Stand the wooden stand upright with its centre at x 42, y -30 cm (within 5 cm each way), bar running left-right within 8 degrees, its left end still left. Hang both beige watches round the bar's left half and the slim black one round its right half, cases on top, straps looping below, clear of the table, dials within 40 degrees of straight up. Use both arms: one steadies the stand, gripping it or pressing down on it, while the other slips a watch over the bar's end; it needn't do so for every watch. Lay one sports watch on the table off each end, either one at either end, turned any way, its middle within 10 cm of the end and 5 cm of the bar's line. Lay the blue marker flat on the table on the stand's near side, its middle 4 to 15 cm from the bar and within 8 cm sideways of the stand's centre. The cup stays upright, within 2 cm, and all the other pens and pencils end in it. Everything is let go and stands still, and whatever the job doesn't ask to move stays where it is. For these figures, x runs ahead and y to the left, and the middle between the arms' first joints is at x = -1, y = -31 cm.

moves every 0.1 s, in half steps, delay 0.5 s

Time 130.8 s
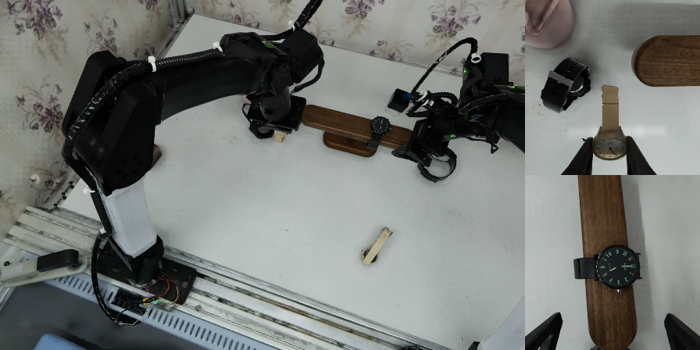C560 R568659364458582539536475590091 L505657368513596526594496467031

R504520500503496507500 L497504497
R504522499500496506500 L499504498
R503518497500496506500
R502516493498496507500
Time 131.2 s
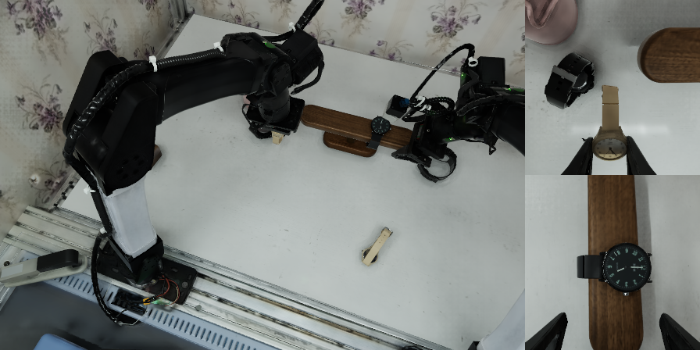C560 R568662365457582539533475591084 L504657367510596525595498468031

R503514490498496507495
R503512490498496507495
R503510490498498507490
R503512490498498507490
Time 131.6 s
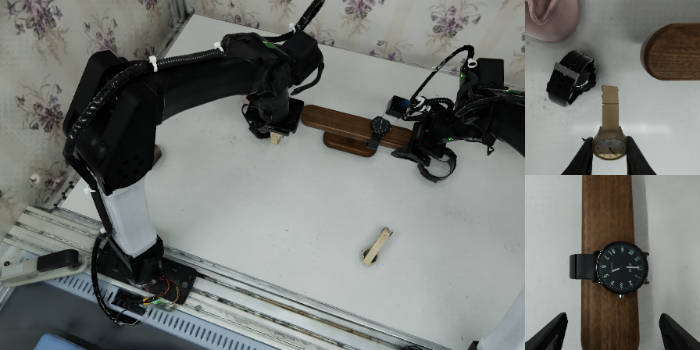C560 R569663366457581539533474591084 L503658367510596525595498468031

R501512491498498505490
R500508494500498504490
R497502497499498503490
R499500498500498500490
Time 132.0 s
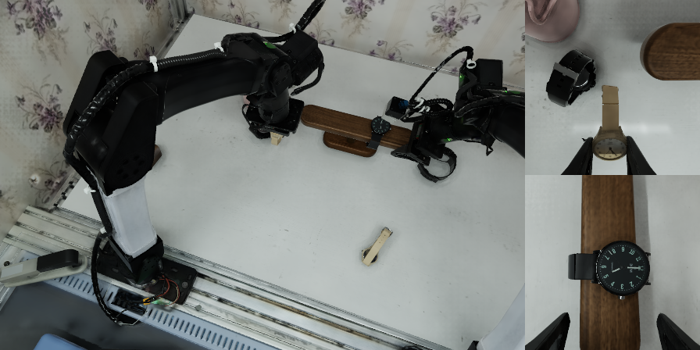C560 R569663366456581539533473591076 L503658367510596524595499468031

R500500500500500500490
R502500499500500500490
R502500499498500501490
R501500497498500501490
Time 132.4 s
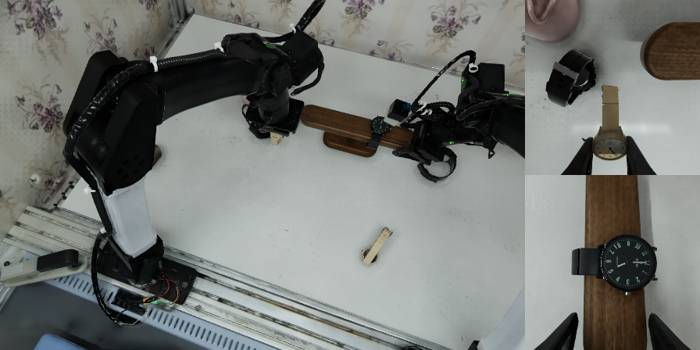C560 R569665365454580538532475591061 L503658366510597524595499468031

R499500498498500501495
R499500498497500499495
R499500498497500499495
R499500498497500499505
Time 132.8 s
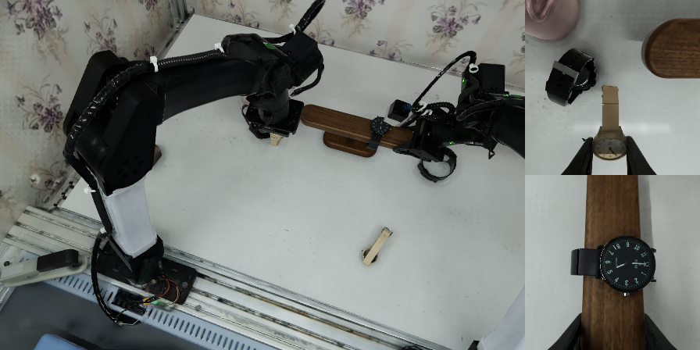C560 R569665365453580539532474591049 L503658366510597524595499468031

hold
hold
hold
hold
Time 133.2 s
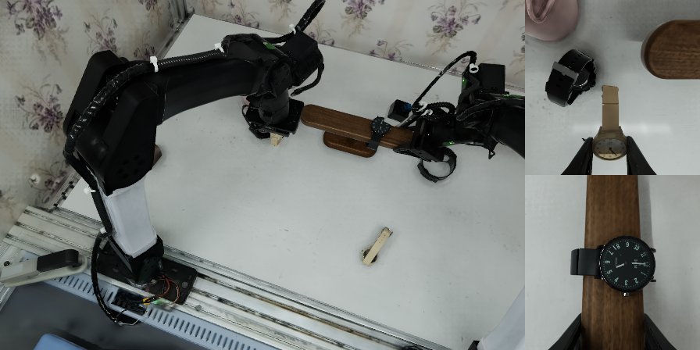C560 R569665365453580539532474591049 L503658366510596524595499468031

L504498511
L509498524
L518494553
L529486577500498500500
L518482566
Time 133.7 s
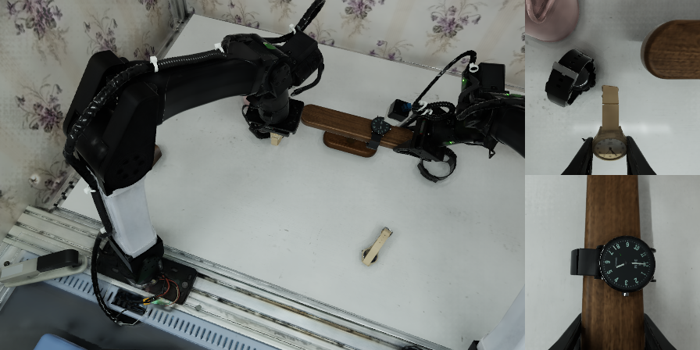C560 R569665365453580538532475591049 L503658366510597524595499468031

L514484559
L510486550
L514486544
L511488528
L504492505
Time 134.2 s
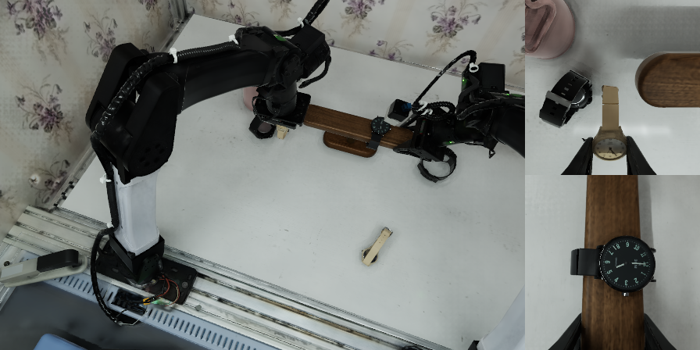C560 R569665365453580538532475591049 L509659376510596525595499468031

L506490498
L515490494
L521490494
L531490491
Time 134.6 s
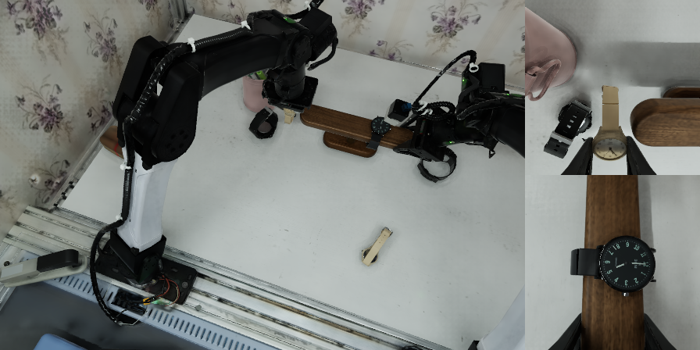C560 R569665365453580538532475591049 L511659383509596525595500468031

L534490487
L534490487
L532490488
L532492488
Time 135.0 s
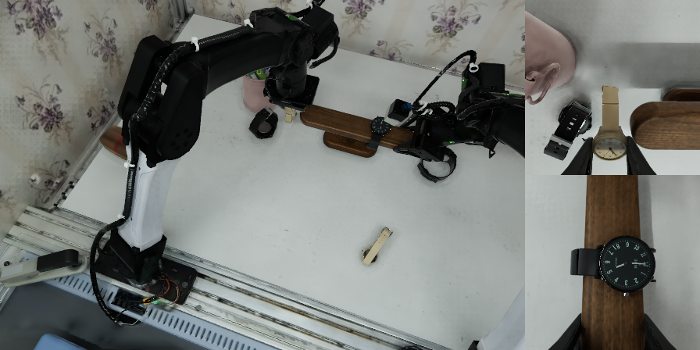C560 R569665365453580538532475591049 L512658383508597524595500468031

L534492487
L536492488
L538490488500494500500
L540490487500494500500
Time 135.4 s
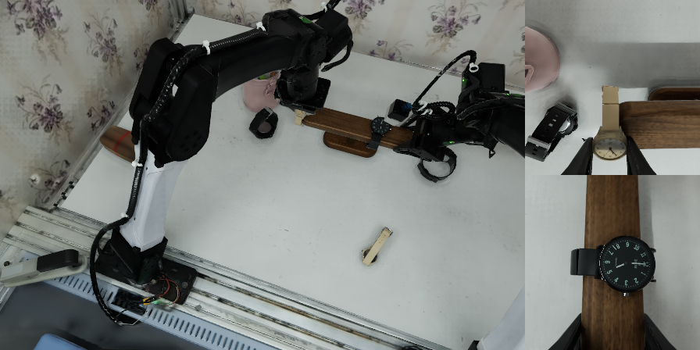C560 R569665365453580538532475591049 L519658380509597524594499466031

L537490486501494502500
L526492490501494502500
L519492493499494503500
L513492495499494503500
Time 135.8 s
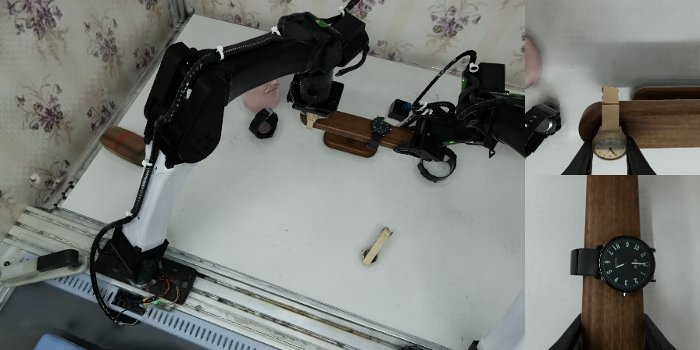C560 R569665365454580538532475591049 L526658378510597524594499466031

L512492498501494502500
L511494494
L511494494
L511492496
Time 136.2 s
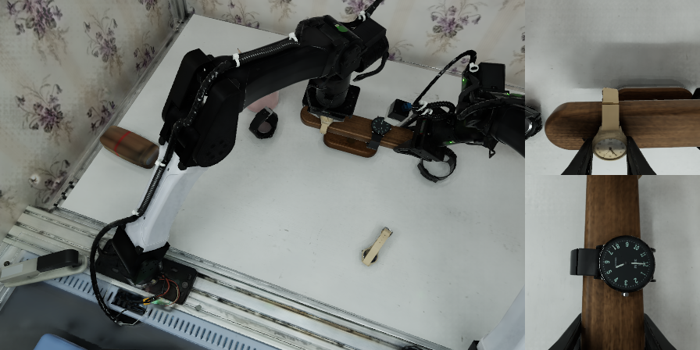C560 R569665365454580538532475591049 L532658376510597524594499466031

L512492498
L510492498
L504494499
L497494499
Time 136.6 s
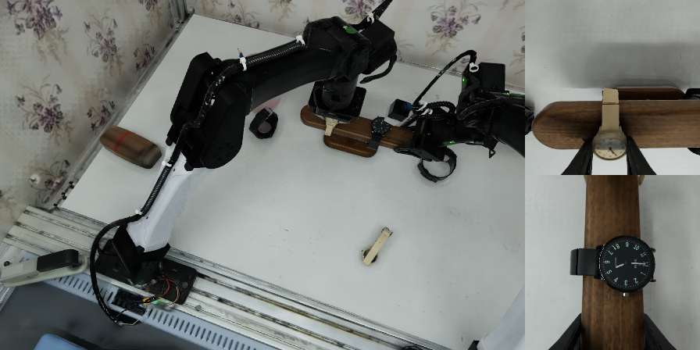C560 R569665365454580538532475591049 L535658375510597524594499467031

L494494500
L494494502
L494494502
L494494502
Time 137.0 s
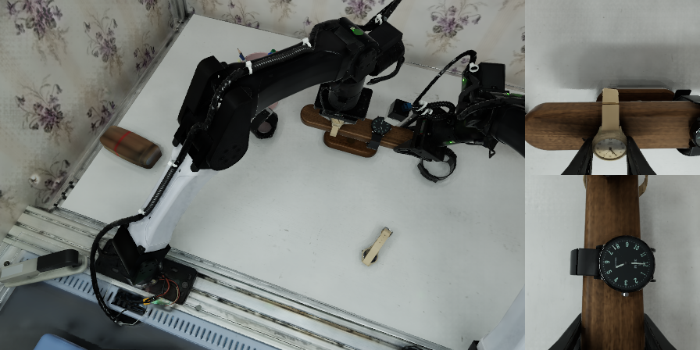C560 R569665365454580538532475591049 L537658374510597524594499467031

L497494503
L499496503
hold
hold
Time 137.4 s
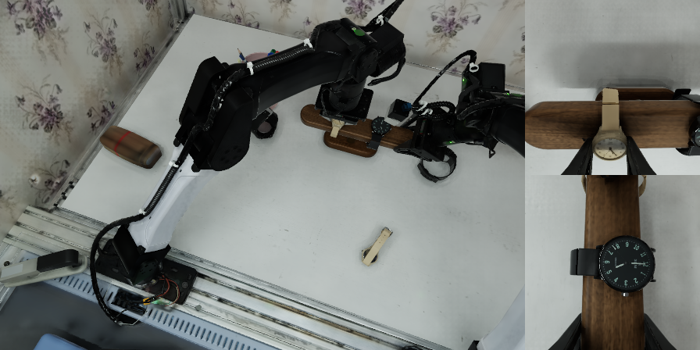C560 R569665365454580538532475591049 L537658374509597524595499468031

hold
hold
hold
hold
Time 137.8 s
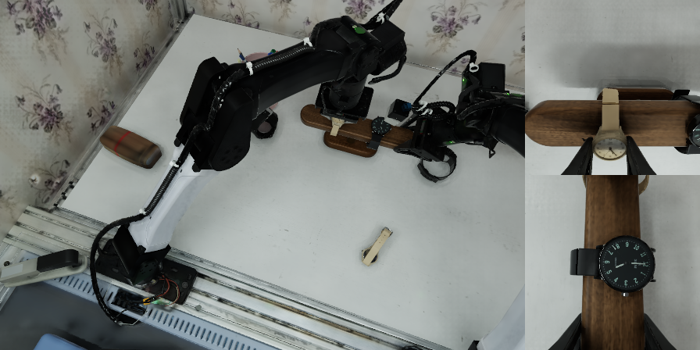C560 R569665365454580538532475591049 L537657374509597524595500469031

R500500500501500502509
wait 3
R499502496
R499502496500500500515 L500498500500500500514
R499502496500500500515 L500498500500500500506
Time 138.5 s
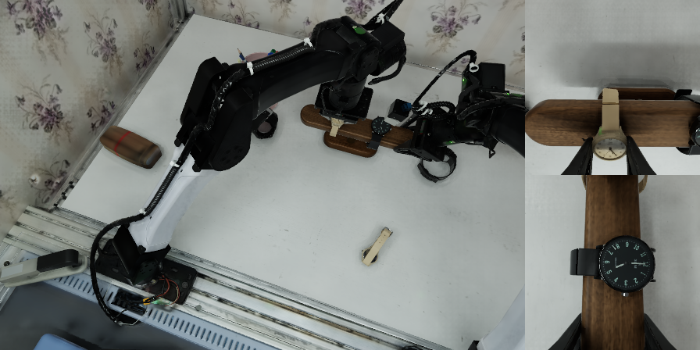C560 R569665365454580538532475591049 L537658374508597524595500469031

R499494498501500502539 L498478494500500500510
R503484501503500501531 L496460489500500500505
R507456497503500501517 L488442479496500495505
R514428492 L482436468492502490500
R517410487503508501500 L470446454483506479500
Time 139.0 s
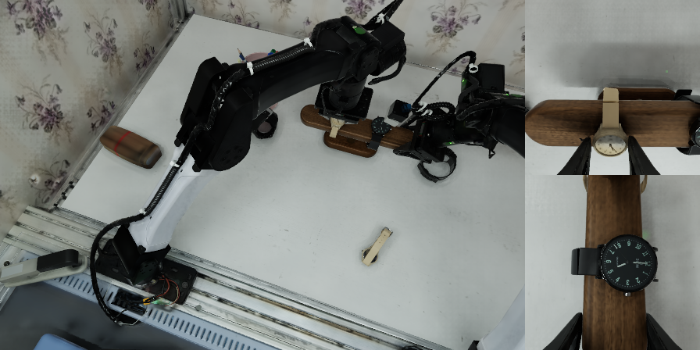C560 R569666364454581537532476592071 L537657374508597524595500469041

R515400484504514500500 L464442443478508464500
R502422471497528503500 L464438443476510449500
R495448463489540504500 L477438455479510439500
R490474457481548507500 L488444457480514435506
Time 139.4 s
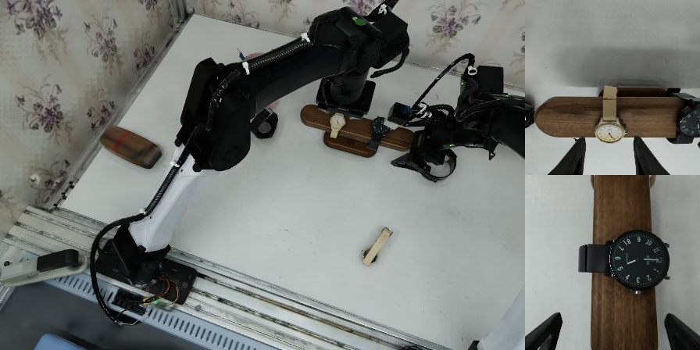C560 R570665363454582534532479592094 L536653373509597524595499469045

R485488454477552507500 L498450454478516436506
R482488458479556506495 L499452451477518434506
R483486461481558505495 L496448450479518433500
R486484463483560506490 L491446448479518433500
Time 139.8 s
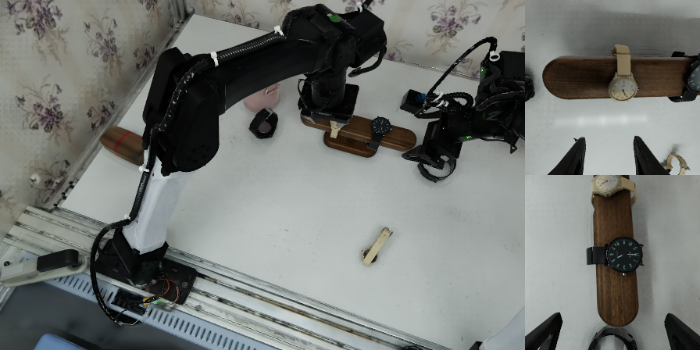C560 R572653359457581539541479589094 L527649364522597511594482470045

R487486466483560506490 L490442446481518432500
R488490464483560506490 L492440445481518432505
R488492464483560506490 L490440444480520431505
R489494459481560505490 L487440443480520431500
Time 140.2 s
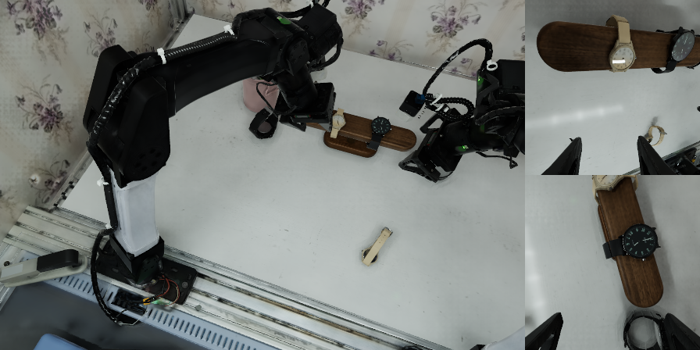C560 R569653350465586537561491578090 L522647358545589497586456472054

R489492459481560505490 L483438442480520431500
R489494459481562505490 L483438444483520434500
R487498456481562505491 L485438448487518437500
R489498455482562504490 L493444460494516449500
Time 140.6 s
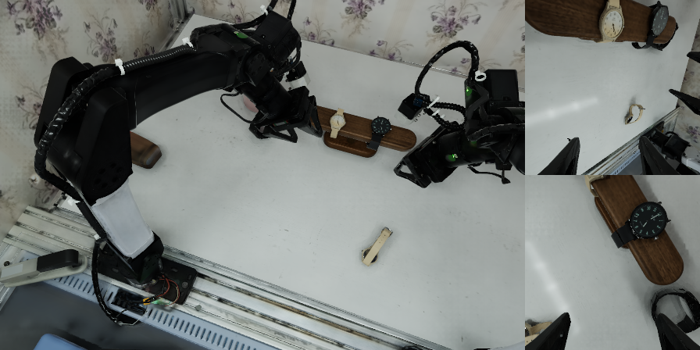C560 R566652343473589537580499560075 L517643351565574485571433478058

R489498455482562504491 L498450471498514460500
R489498455482562504490 L503456480504512471500
R489500455482562504492 L501464485504508477500
R489502453482560504491 L499472485506506481500
